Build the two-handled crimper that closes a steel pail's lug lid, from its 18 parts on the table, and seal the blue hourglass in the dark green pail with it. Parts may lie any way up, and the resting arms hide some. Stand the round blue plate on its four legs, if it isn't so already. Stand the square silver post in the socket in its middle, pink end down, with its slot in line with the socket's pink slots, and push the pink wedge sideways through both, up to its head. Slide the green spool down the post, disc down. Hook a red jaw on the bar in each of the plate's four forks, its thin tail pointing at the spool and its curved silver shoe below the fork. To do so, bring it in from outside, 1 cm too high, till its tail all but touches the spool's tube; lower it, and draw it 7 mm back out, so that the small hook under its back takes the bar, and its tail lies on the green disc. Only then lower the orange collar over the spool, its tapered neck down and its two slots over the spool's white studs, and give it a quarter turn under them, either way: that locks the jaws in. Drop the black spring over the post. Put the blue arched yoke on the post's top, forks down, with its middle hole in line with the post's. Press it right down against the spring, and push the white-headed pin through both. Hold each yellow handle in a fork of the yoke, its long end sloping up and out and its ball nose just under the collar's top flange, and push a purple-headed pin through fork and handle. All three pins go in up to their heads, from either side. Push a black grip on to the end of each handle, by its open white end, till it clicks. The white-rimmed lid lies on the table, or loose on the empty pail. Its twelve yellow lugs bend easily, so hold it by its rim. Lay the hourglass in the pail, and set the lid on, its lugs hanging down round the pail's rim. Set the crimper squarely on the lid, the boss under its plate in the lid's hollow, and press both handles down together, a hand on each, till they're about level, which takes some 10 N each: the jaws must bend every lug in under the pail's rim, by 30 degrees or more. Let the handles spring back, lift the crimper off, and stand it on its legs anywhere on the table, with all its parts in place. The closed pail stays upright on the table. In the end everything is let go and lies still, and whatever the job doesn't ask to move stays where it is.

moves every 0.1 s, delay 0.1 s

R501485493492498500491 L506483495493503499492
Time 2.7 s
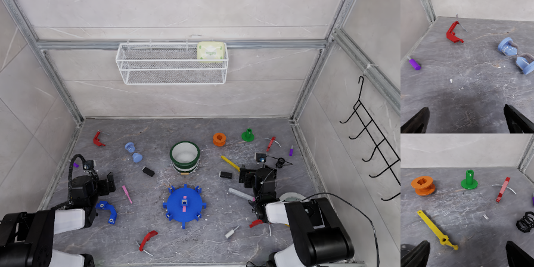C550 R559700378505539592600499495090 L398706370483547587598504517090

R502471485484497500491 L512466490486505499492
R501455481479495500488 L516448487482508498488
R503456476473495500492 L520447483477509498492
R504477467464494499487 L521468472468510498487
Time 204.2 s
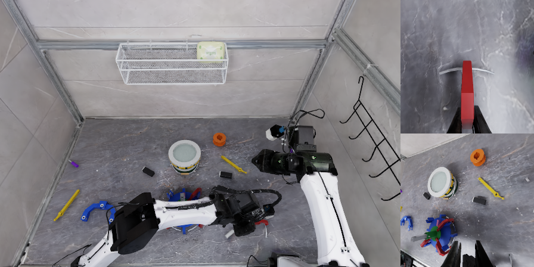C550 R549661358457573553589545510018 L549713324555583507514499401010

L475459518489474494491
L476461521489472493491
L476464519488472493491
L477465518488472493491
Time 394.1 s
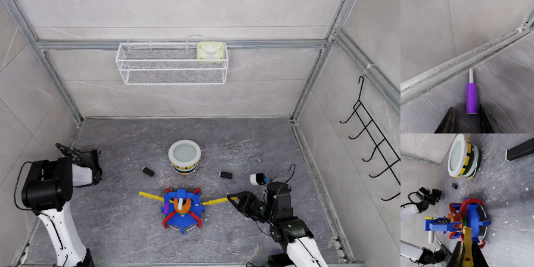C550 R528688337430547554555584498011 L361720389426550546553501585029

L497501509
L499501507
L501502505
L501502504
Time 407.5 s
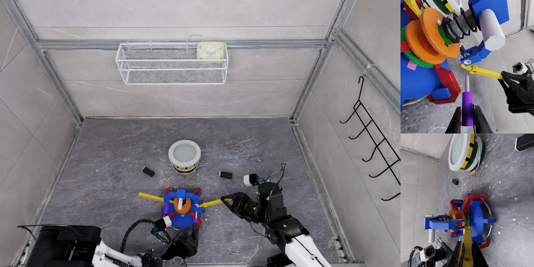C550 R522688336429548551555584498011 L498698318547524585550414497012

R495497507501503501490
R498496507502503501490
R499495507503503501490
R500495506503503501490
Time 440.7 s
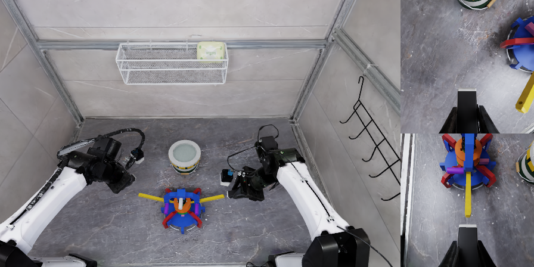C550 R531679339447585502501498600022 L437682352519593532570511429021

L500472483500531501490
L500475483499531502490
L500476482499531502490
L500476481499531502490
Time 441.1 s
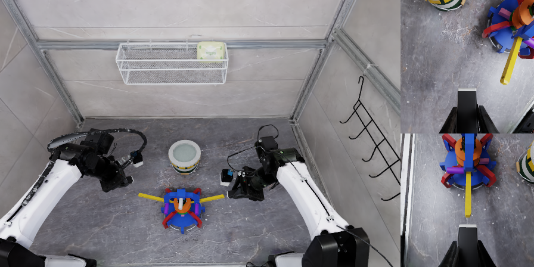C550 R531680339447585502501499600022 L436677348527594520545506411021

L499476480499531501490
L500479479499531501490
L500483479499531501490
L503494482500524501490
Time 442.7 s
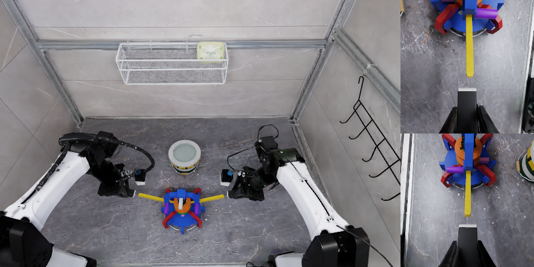C550 R531680339447585502501499600022 L438683340529596497500497400021

L503489499505503499490
L503489498505502499490
L503489498505502499490
L503489499505502499490
L501490499504501499490
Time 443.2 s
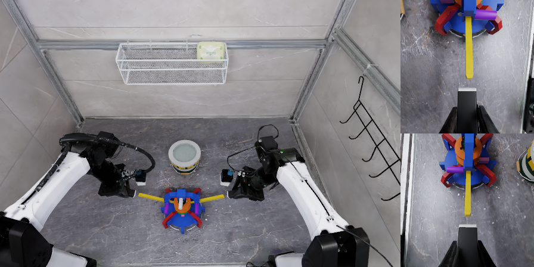C550 R531680339447585502501499600022 L439682340530595498499498400021

L500493500503501500490
L500495501
L500497501
L500497501
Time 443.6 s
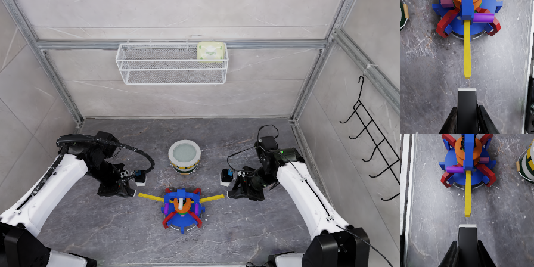C550 R531680339447585502501499600022 L439681340530595501498501400021

hold
hold
hold
hold
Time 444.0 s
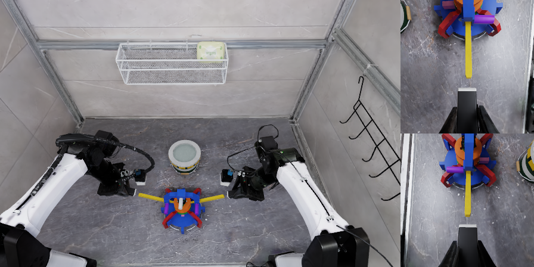C550 R531680339447585502501499600022 L440680340530595501498502400021

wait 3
R498502500500500501490 L500504500500499499490
R497505500500501502490 L501506500
R497505499 L502507500
R495506499 L504508498499499498490
R493506498 L506508498
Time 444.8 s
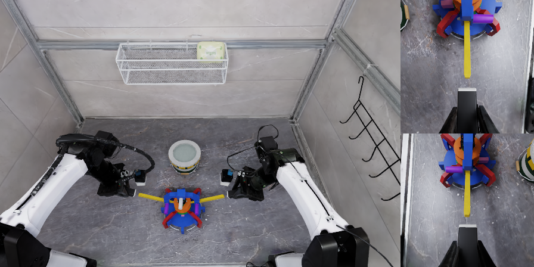C550 R531680339447585502502499600022 L440681340530595501498501400021

R494505498 L505506498
R495505497 L504505499
R497504498 L503504499
R497504497 L502504499
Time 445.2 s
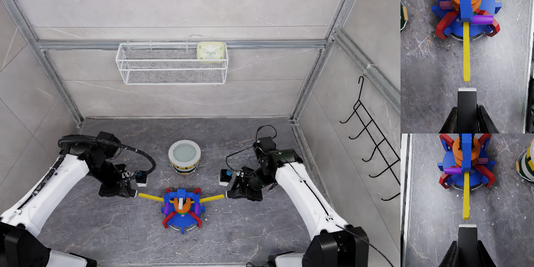C550 R530681339447585503503499600022 L440681340530595500497501400021

R497504497 L502504498
R497504496 L502504498
R498502497 L502503499
R498499499 L502501500
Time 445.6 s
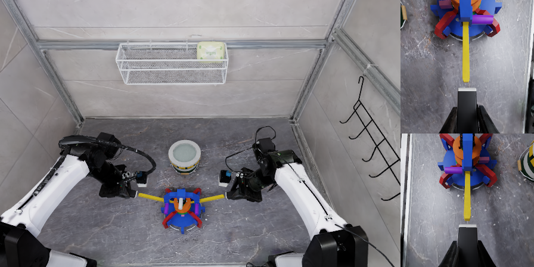C550 R530682339447585502503500600022 L441682339531595500498501400021

R498497500
R498498499
R499498499
hold
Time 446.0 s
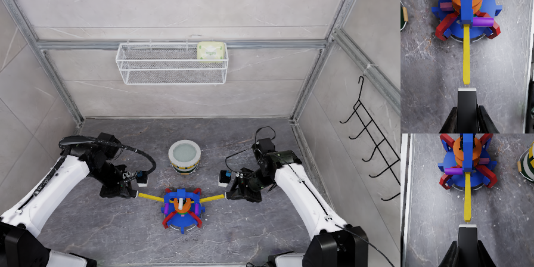C550 R529682339446584502503499600022 L441682339532595500498501400021

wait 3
R498502500 L502501500
R495503500 L505502500
R493504500 L507504500
R493504501 L508504500
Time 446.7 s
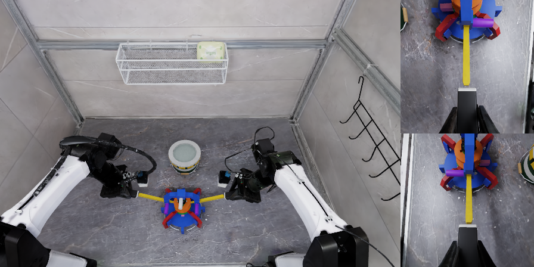C550 R529682338446584502502499600022 L441682339532595500498501400021

R493504503500501501490 L508504501500499499490
R492504503 L508504502500499498490
R494504503500501502490 L506503502
R497503503 L505502502
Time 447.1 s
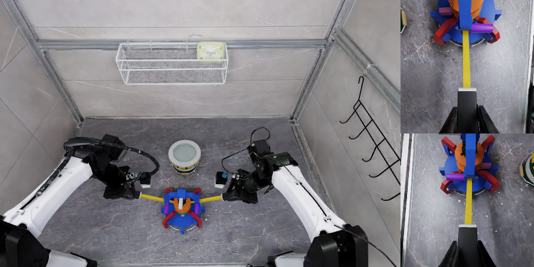C550 R526683338445583502502499600022 L444684339533594500499500400021

R499502503 L503501502
R500501503 L502501501
R500501502 L502501501
R500501502
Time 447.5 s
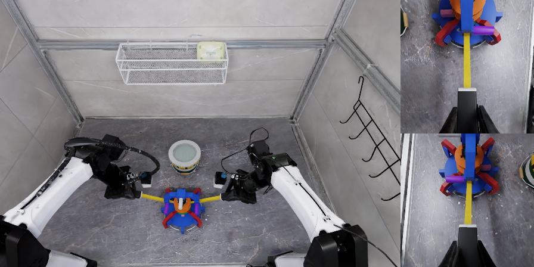C550 R525683338444583502502499600022 L445684339534594500499501400021

R500501502
hold
hold
hold
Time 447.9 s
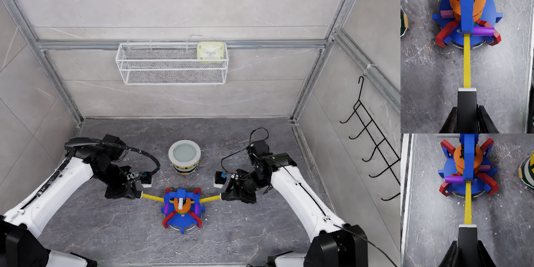C550 R525683338444583502502499600022 L445684339534594501499501400021

R499503500 L501502500500500499490
R499504500499501501490 L501503500499499498490
R497504500499501500490 L503504500499499499490
R496503500500501498490 L504502500500500501490
R495502501 L506502501
R495503500 L506503500
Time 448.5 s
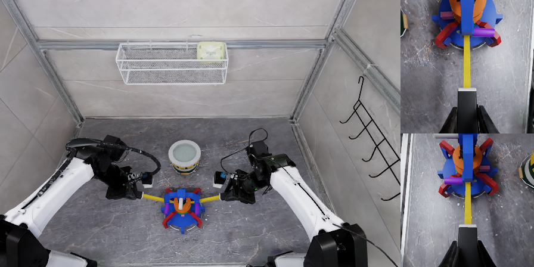C550 R524684338443582502504500600022 L446684339534594500499501400021

R496504501500501500490 L507504501500500499490
R495505501500500502490 L507505502500500497490
R493505501 L509506502
R491504501501499500490 L511505502500500498490
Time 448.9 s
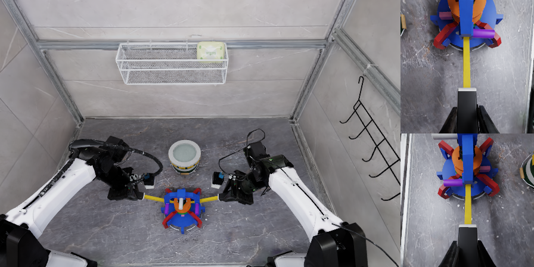C550 R523685338443582502504500600022 L447685339534594500499501400021

R493503501 L509503502
R492503501 L510503502500500500490
R491504502501500498490 L512504502
R492504501 L511504502
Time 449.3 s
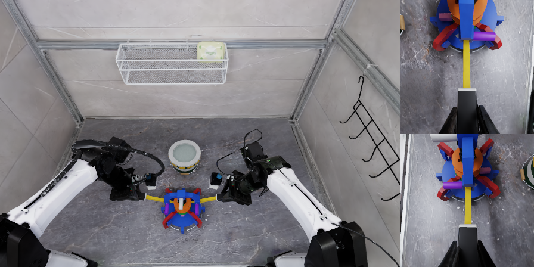C550 R522686338444583502504500600022 L448686339533594500500500400021

R492504502500500497490 L510503503500500501490
R493503502500500496490 L510503503500500502490
R495502502501500496490 L508503503
R496500503 L506500503
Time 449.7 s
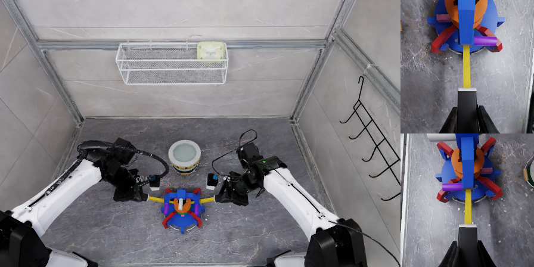C550 R520687338446584502505501600022 L450687339531595500500500400021

R496501502 L506500503
R496501502 L507500503
R496501502 L507500503
R496501502 L507500503
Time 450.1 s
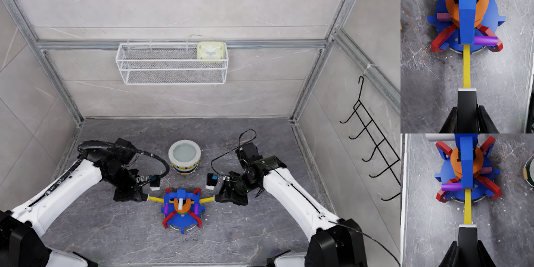C550 R520687338446584502505501600022 L450687339530595500501500400021

R496501502 L506500503
R496501502 L506501503
R496501502 L506501503
R496501502 L506501503
